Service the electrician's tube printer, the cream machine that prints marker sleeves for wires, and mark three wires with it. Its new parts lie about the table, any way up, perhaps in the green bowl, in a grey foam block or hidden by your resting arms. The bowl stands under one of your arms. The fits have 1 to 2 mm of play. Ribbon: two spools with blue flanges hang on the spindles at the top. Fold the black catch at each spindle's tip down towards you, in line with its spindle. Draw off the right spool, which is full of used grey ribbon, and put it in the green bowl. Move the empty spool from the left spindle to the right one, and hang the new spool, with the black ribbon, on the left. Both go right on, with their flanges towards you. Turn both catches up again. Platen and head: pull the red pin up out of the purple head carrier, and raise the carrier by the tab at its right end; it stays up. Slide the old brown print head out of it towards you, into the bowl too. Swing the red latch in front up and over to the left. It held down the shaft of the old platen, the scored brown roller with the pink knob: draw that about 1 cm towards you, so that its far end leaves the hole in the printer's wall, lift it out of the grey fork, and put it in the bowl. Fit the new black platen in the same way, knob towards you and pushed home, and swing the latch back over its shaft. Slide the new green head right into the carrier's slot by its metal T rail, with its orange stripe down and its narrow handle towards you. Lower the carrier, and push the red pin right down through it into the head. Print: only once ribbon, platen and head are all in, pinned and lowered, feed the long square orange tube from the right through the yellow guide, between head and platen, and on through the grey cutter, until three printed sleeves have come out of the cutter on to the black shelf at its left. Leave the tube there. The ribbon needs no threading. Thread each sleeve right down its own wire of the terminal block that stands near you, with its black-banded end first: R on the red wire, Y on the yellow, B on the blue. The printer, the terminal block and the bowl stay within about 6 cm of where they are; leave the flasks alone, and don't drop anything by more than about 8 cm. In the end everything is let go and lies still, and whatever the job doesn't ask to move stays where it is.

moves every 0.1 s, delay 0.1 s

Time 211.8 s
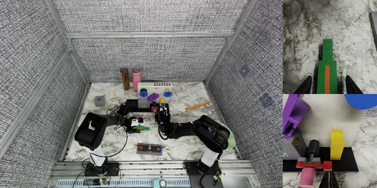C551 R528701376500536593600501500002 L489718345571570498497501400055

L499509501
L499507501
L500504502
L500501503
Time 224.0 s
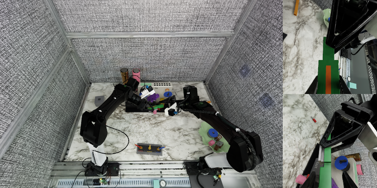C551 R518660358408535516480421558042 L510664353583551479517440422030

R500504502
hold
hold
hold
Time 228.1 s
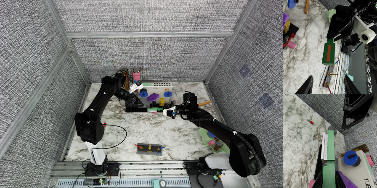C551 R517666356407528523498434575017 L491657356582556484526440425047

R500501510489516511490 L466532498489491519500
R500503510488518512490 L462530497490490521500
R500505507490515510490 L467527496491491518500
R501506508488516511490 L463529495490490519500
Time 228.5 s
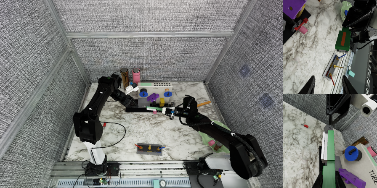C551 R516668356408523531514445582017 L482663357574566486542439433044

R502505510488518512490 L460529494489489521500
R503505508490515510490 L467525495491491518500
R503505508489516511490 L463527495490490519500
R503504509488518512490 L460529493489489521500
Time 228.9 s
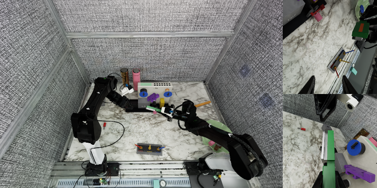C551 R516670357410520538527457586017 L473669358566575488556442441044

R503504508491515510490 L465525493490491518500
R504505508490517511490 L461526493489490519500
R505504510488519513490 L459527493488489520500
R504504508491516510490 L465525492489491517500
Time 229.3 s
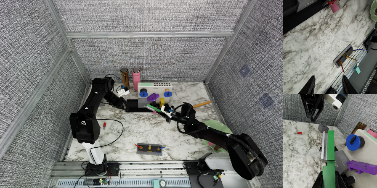C551 R515672357413517546540470587017 L464674358556582489569447451044

R505505509489517511490 L461528492488490519500
R506506510488519513490 L458530492487489521500
R506507508490516511490 L465527492488491518500
R506509508489517511490 L461530491487490519500
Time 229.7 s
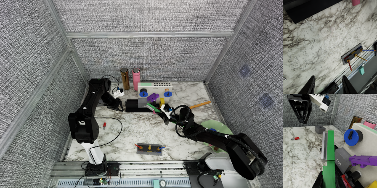C551 R514673357417516553551484585017 L455678358545589490580455461044

R506509510487519512490 L458534491485489521500
R506510508490516510490 L464531491486491518500
R507512509488517511490 L460533492485490519500
R508513509487519512490 L457534491485489521500
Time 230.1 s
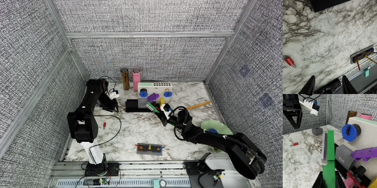C551 R514675357421515560561499580017 L446683358534593488589464472044

R507511508489516510490 L463530491486491518500
R508512508488518511490 L460532491485490519500
R509512509487520512490 L457533492485489521500
R508512507490517510490 L463528491487491518500
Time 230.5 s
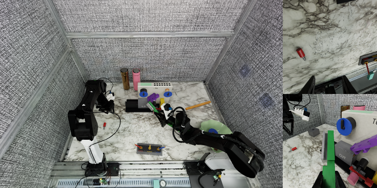C551 R513677357427517567569514571017 L437688358522596483595475483044

R509513507488518510490 L460530491487490519500
R510514508487520512490 L458531491487489521500
R509516507484521513490 L461542489487490519500
R509518508483521513490 L467548487488493516500
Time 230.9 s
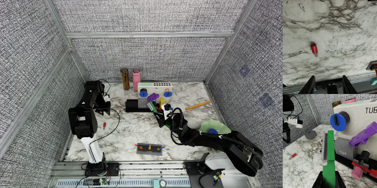C551 R513679357434519573574529560017 L428694358511597478599488495044

R510514509487519510490 L477541487490496512500
R510512509487520511490 L484527491493498509500
R508510509486521512490 L487517494495499507500
R507512509484522513490 L489513493494499506500
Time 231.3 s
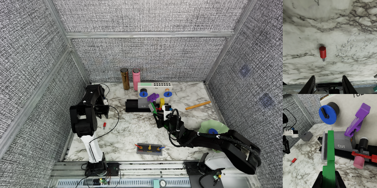C551 R513683357442524577578545544017 L423702357505596474600494500044

R507514509483523513490 L490512490493499505500
R509517509483523513490 L490512489493499505500
R510519508482524513490 L490512489493500505500
R511516512486520510490 L491511490493500504500
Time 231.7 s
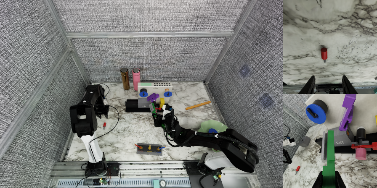C551 R512685358450531581576561523017 L423703356504596473600496500044

R511513515491516506490 L494507493495500503500
R511510517495513503490 L497502496498500502500
R510509517497511502490 L499499497
R510507517498510501490 L500498498
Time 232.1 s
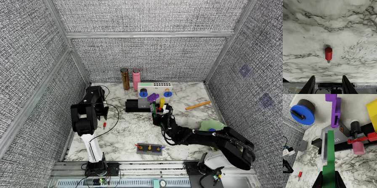C551 R512688360456537582573568509017 L421705355501595469600499500044

R509506516499509501490 L501498499
R508505516499508501490 L501498500
R508505513500507500490 L501498500
R507505510500506500490 L501497500
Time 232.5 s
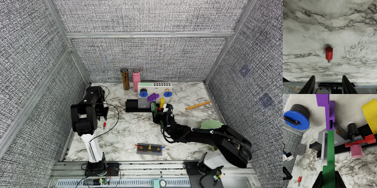C551 R512689363458538583572570504017 L420706354500595468600500500044

R506504507501505499490 L501497500
R506504506501505499490 L501497500
R506504506501505499490 L501497500
R506504506501505499490 L501498500
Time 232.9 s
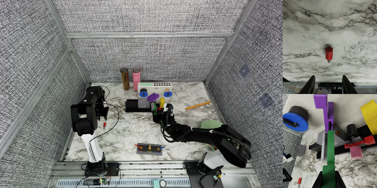C551 R513689364459539583571570503017 L420706354500595468600500500044

R506503506501505499490 L501498500
R505499505502504500490 L501498500
R503497504502503500490
R501496503
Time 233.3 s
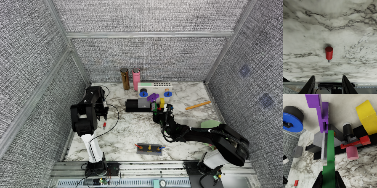C551 R514691364462540584573569500017 L420705354500595469600500500044

R500497502
hold
hold
hold
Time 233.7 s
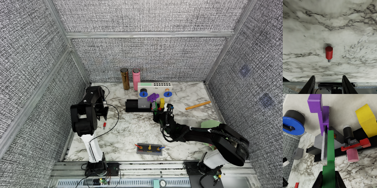C551 R514690365463538585572569500017 L420705354500595469600500500044

hold
R500501501501500500490
R500500503502501499490
R499501504502502499490
R500501505503502498490
R499501504503502498490
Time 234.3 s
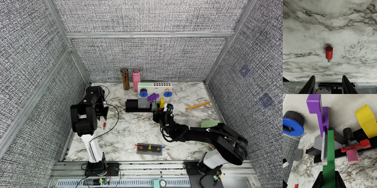C551 R514690366464537586572569500017 L420705354500595469600500500044

R498501503502501498490
R498500502
R498499501
hold
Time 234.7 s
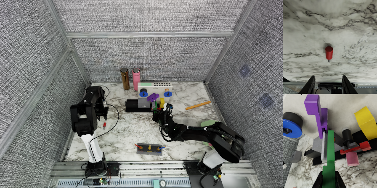C551 R514691368466537587573568499017 L420705354500595469600500500044

hold
hold
hold
hold
R499500501
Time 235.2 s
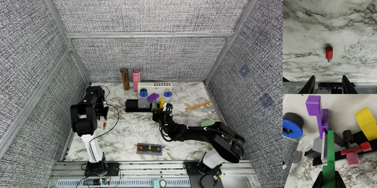C551 R514691368466536587573568500017 L420705354500595469600500500044

R499500503
R499500504
R500500505
R501500506
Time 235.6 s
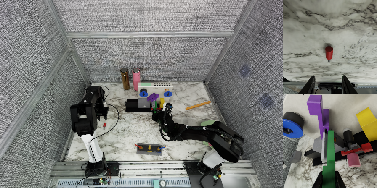C551 R513691368466536587574567500017 L420705354500595469600500500044

R501500507
R501500509
R501499511
R502498511
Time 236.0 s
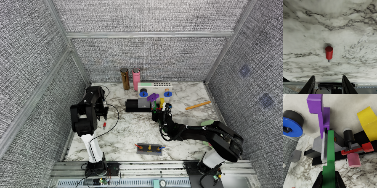C551 R513691368466537586574567501017 L420705354500595469600500500044

R503497510
R504496510
R504496510
R504496510
R504496510
R504496510
R504496510
R504496510
R504496510
R504496510
R504496510
R504496510
R505497501501503502490
R507498492501504502490
R507498485501503502490
